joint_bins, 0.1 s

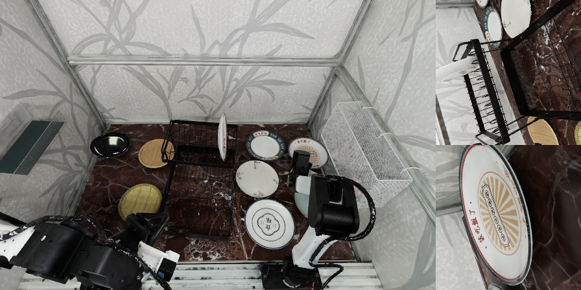R joints -10 101 44 19 20 105, 420 -434 73, 67 -46 -58, -48 33 -81, 27. L joints -103 56 77 -76 -47 43, 77 91 340, 63 -54 -55, -42 36 -83, 33. Camera -114 -41 887, 63 -2 -78, -1 -100 1

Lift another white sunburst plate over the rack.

126 140 131 137 127 127 77 128 128 128 128 128 128 91
